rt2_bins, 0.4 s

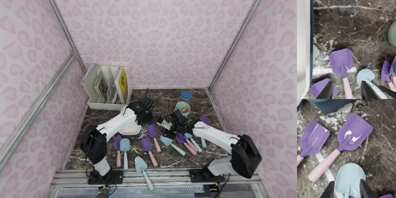R 237 -64 104, 17 48 -86, 87 -49 -10, 33. L 305 46 144, 26 -28 -92, 12 -94 32, 40. Camera -119 60 894, 64 -2 -77, -2 -100 1

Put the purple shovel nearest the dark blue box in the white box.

0 123 83 119 120 131 93 165 106 103 108 139 148 136 138
